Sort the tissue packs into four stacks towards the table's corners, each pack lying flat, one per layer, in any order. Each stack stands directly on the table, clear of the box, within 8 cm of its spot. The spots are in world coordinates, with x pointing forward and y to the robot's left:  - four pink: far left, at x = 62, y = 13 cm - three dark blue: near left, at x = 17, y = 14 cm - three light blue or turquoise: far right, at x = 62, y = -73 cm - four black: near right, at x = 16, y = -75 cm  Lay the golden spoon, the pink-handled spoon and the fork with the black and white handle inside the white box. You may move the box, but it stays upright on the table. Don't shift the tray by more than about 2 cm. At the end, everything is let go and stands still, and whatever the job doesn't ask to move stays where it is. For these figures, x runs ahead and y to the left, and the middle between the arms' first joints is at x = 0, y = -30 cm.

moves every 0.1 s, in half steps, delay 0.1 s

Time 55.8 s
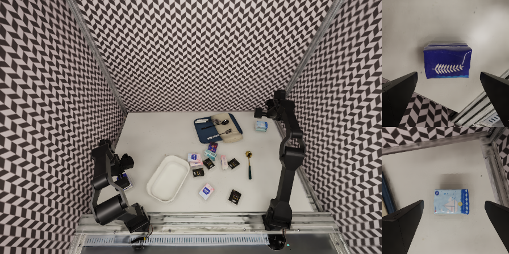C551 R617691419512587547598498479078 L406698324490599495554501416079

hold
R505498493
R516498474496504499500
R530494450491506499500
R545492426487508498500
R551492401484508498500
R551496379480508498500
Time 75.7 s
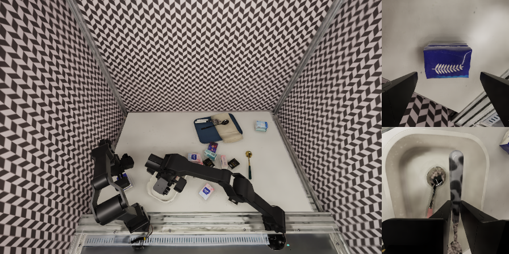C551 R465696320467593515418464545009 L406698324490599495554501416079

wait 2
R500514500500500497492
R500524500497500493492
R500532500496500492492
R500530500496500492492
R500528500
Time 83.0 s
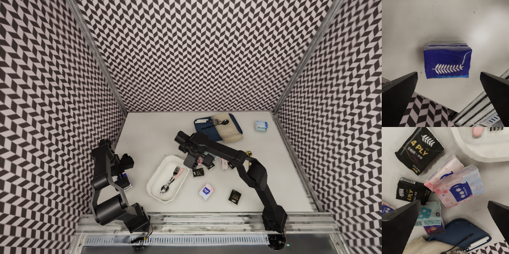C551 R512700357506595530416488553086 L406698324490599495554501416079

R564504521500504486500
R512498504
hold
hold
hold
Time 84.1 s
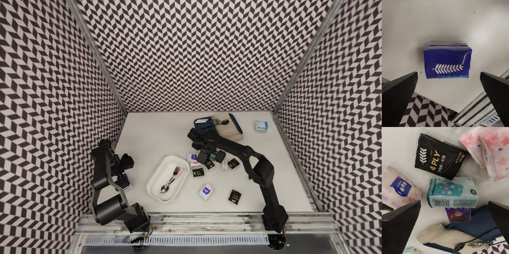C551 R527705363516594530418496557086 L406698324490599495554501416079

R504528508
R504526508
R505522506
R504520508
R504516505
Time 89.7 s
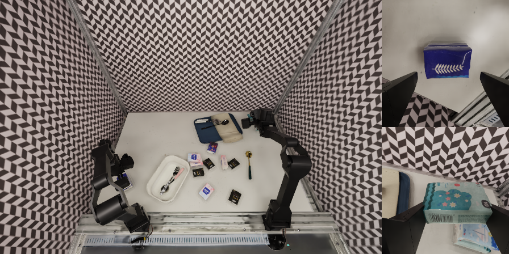C551 R602692423514548587597477497063 L406698324490599495554501416079

R572478492525522527500
R556482493519518521500
R542488493514512515500
R523490495507506510500
R510496497504502505500
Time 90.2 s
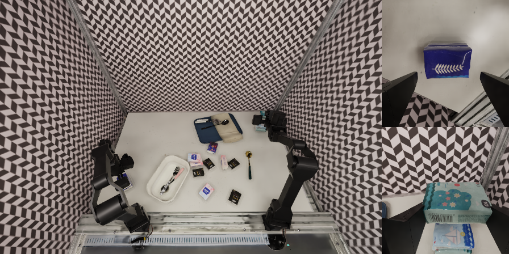C551 R617687422521536591598499478063 L406698324490599495554501416079

hold
hold
hold
hold
R500510500
R503522500
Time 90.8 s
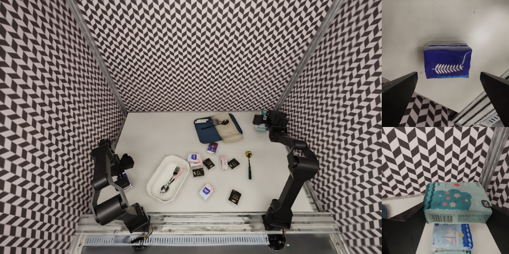C551 R617686421521535591597500478063 L406698324490599495554501416079

R500530500
R500530500
R500526500
R500528500
R500530500
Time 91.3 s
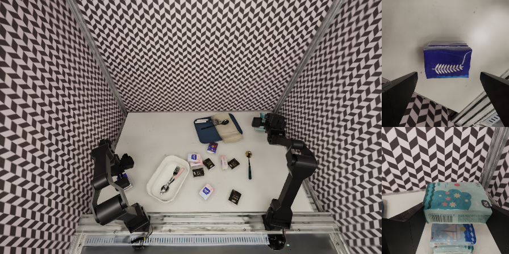C551 R617692421521534592597500478063 L406698324490599495554501416079

R500528500
R500530500
R500528500
R500530500
R498528499
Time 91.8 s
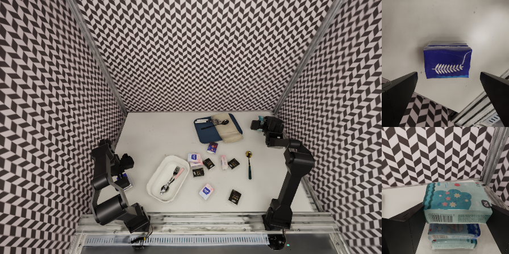C551 R617699421521535592597500478064 L406698324490599495554501416079

R498526499
R501520498
R501516498
R503512500
R500508500498500499523
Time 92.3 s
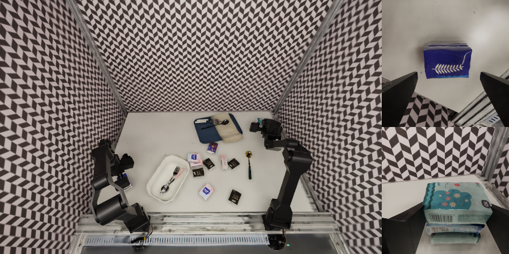C551 R617704421521535592598500478064 L406698324490599495554501416079

R500504500498500499523
R500502500500500500511
hold
hold
hold
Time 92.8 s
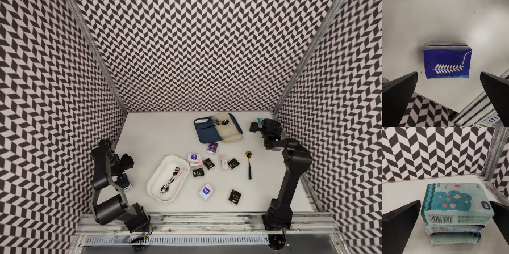C551 R617704421521534592598500478086 L406698324490599495554501416079

hold
R500490500
R500478500
R500470500
R500468500
R500468500500500500494
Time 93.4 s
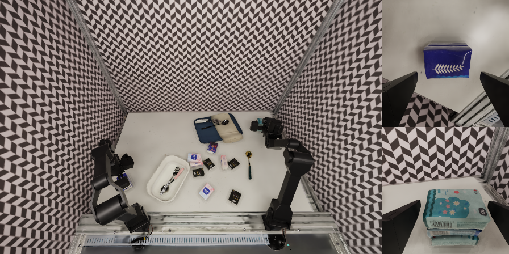C551 R617700421521535591598500478086 L406698324490599495554501416079

R500468500500500500494
R500468500
R498468499
R500470497
R501474498
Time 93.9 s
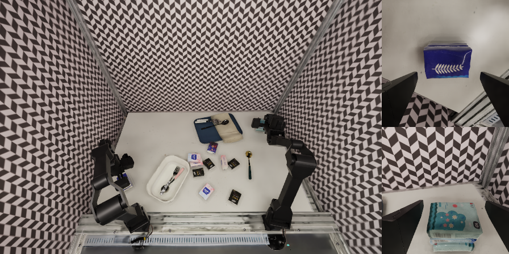C551 R617693421521535591598500478079 L406698324490599495554501416079

R502482501
R500492500
hold
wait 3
L506500509
L518498533503506495500
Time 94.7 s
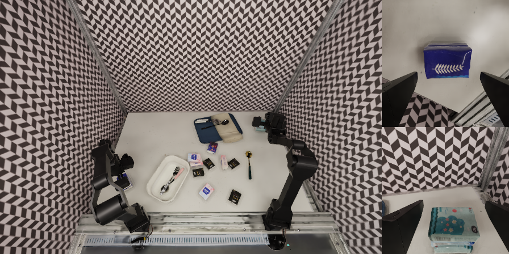C551 R617690421521535591598500478079 L406698324490599495554501416079

L541496563509514491500
L568496587514522488500
L599496607514528483500
L628496613516530477500
L657494607514534473500
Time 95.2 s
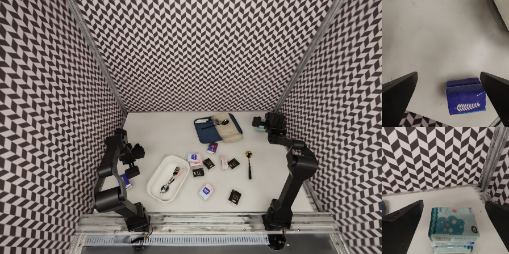C551 R617690421521535591598500478079 L422697343499600505539504408079

L684494593512536472500
L702494572508538471500
L707496544504538471500
L704496517500536473500
L686496497496532475500
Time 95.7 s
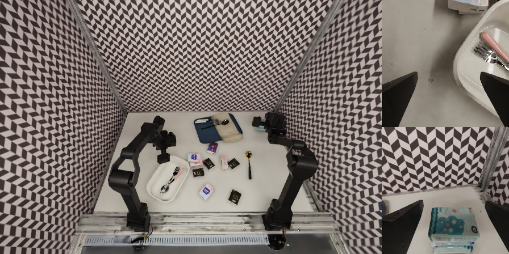C551 R617690421521535591598500478079 L469697361526596507510505401079

L656498483495528479500
L618500478496522485500
L570500484497512490500
L527498492
L506500499
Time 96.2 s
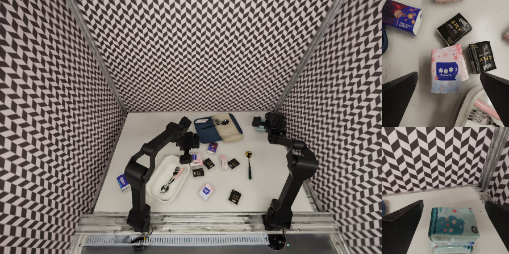C551 R617690421521535591598500478079 L499697358539592498491502400079

hold
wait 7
L504508501500500500491
L509518501502500501491
L511526498
L511528498500500500505
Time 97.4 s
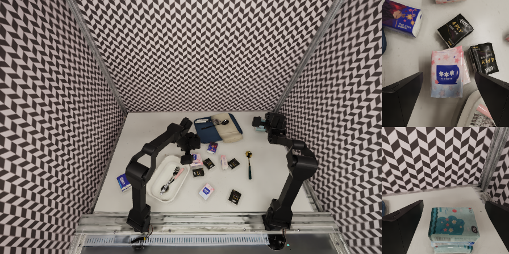C551 R617690421521535591598500478079 L501699358539592498492502400068

L510526500
L512524501
L512524501
L514524498
L510522500
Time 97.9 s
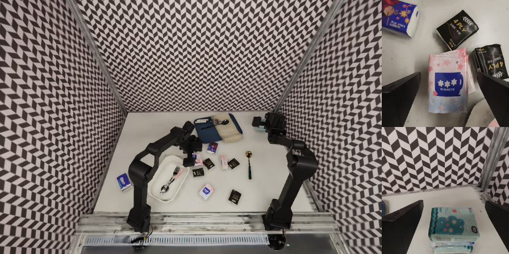C551 R617690421521535591598500478079 L503705358539592498492502400071

L508520499
L506516499
L506512499
L503506500500500500469
L500502500500500500469
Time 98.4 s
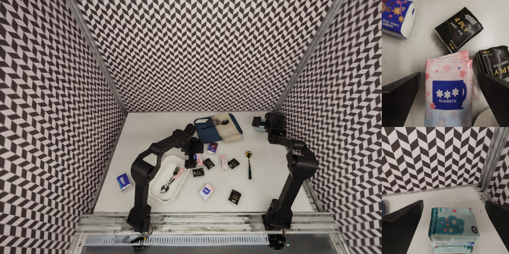C551 R617690421521535591598500478079 L505709357539592498492502400064

L500500500500500500483
hold
hold
hold
L500488500
L500476500
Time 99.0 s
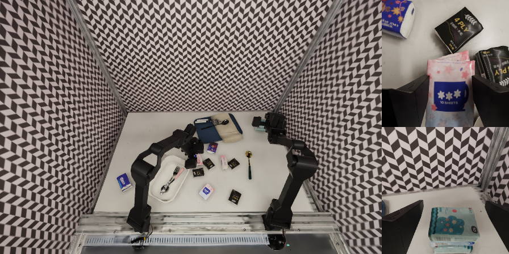C551 R617690421521535591598500478079 L505709357539592498492502400042

L500470500
L500470500
L500470500
L500470500
L498470499
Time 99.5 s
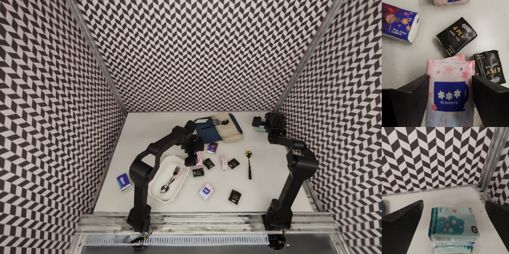C551 R617690421521535591598500478079 L505702357539592498492502400042

L498470499
L500470500
L501476498
L498488499
hold
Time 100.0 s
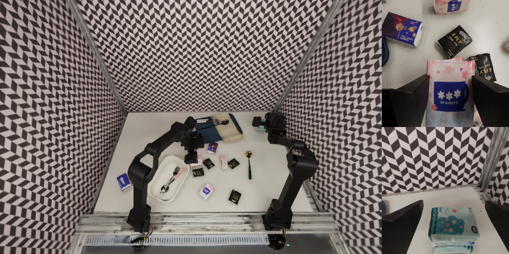C551 R617690421521535591598500478079 L505696358539592498492502400042

hold
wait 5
L496500509500496500500
L485504536500484503500
L464506572499464504500
L439510606498446506500
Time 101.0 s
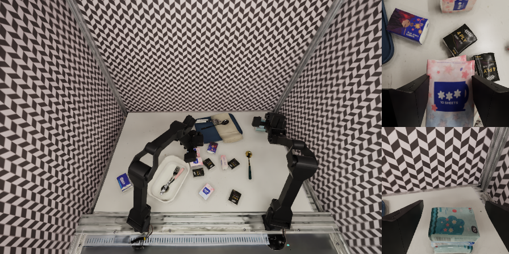C551 R617690421521535591598500478079 L503696362538592501499502400042

L414514632501430506500
L387518646501420506500
L361522651499410504500
L335522650502404501500
L315522636504402501500
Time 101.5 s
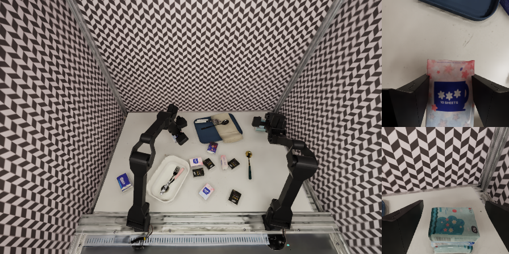C551 R617690421521535591598500478079 L476701395525594522561502421042

L299524618506402499500
L295524595507406497500
L299524573510412497500
L318522550510422497500
L346518533507434497500
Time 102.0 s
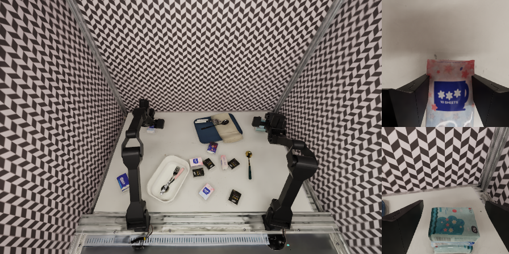C551 R617690421521535591598500478079 L428707419500592538599504490042

L384514518507452497500
L431508507506472499500
L473506503503488500500
L494502501
hold
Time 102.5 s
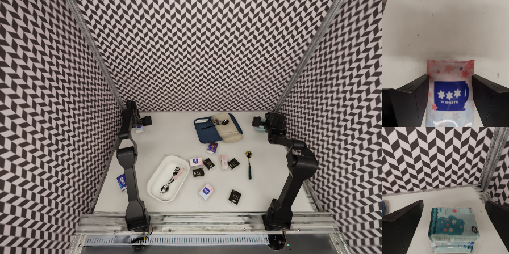C551 R617690421521535591598500478079 L408710422489591540598503520042

hold
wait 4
L500506500
L500512500
L500516500
L500518500
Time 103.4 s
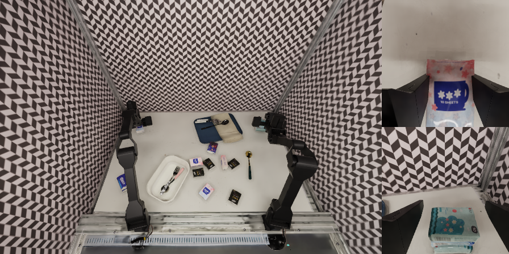C551 R617690421521535591598500478079 L408712422489591540598503520042

L500518500496500499500
L498518499494500498500
L498512499
L499510502
L499506502500500500528
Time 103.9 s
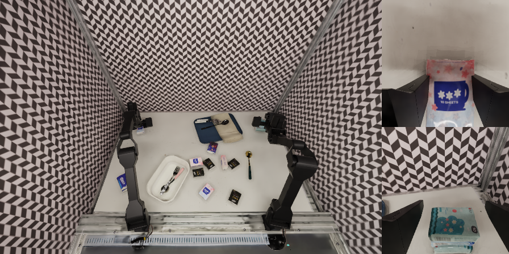C551 R617690421521535591598500478079 L408715422490592538598503520042

L500502500500500500528
L500500500500500500516
hold
hold
hold
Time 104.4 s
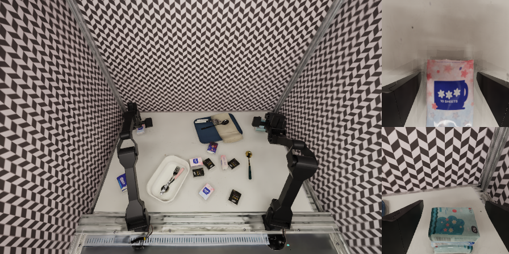C551 R617690421521535591598500478079 L408716422490592538598503520070

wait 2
L500488500
L500476500
L498470499504500501500
L500472500508500503500
L498472499506500502495
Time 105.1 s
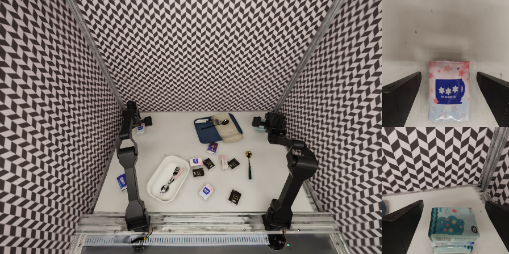C551 R617690421521535591598500478079 L408712422489591540598503520070

L501472498504500501495
L501468498
L500474500
L500486500
hold
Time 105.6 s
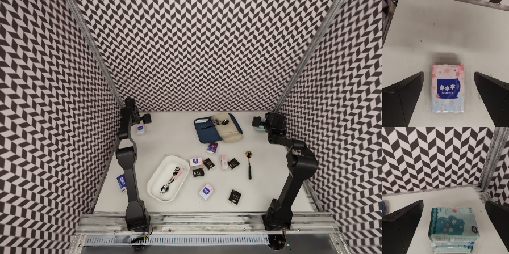C551 R617690421521535591598500478079 L408704422489590543598503520063

hold
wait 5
L517500497499506502500
L566500490494524501500
L632504476488548499500
L689502455486570500500
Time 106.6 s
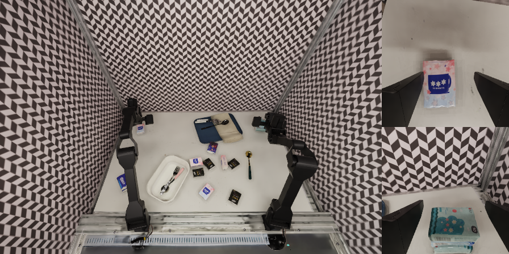C551 R617690421521535591598500478079 L416705420493591541599504510063

L724504423483586500500
L737502391483598500500
L735504355482604497500
L715504328483606496500
L682504315486600495500
